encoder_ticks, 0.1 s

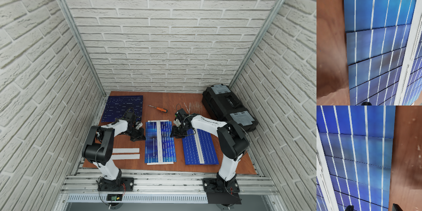R joints 33 107 70 -41 -21 32, 286 -50 46, -4 41 -91, 3 -91 -41, 40. L joints -9 98 52 -38 34 -17, 272 160 39, 0 -57 -82, 9 -82 57, 0. Camera -122 63 878, 64 0 -77, 1 -100 0
2427,3265,2847,1578,1809,2415,40,1940,3161,2641,1614,2438,1859,0

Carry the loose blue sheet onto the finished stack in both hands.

2427,3265,2847,1578,1809,2415,40,1944,3149,2644,1619,2463,1873,0
